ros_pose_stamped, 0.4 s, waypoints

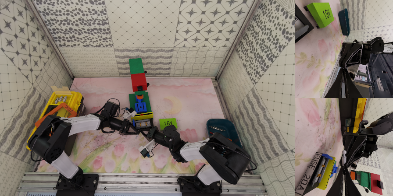R 230 -10 132, 46 86 -22, 3 23 97, 5. L 217 15 132, -25 -93 -28, -21 -24 95, 6. Camera -120 -50 883, 60 2 -80, 2 -100 0
right_pose: {position: {x: 0.2296, y: -0.0100, z: 0.1317}, orientation: {x: 0.158, y: 0.764, z: 0.600, w: 0.176}}
right_gripper: {position: 0.0049}
left_pose: {position: {x: 0.2174, y: 0.0153, z: 0.1316}, orientation: {x: 0.785, y: -0.161, z: -0.036, w: 0.597}}
left_gripper: {position: 0.0060}

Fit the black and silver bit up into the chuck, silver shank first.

right_pose: {position: {x: 0.2313, y: -0.0086, z: 0.1342}, orientation: {x: 0.157, y: 0.762, z: 0.603, w: 0.177}}
right_gripper: {position: 0.0000}
left_pose: {position: {x: 0.2181, y: 0.0161, z: 0.1315}, orientation: {x: 0.785, y: -0.163, z: -0.038, w: 0.597}}
left_gripper: {position: 0.0239}
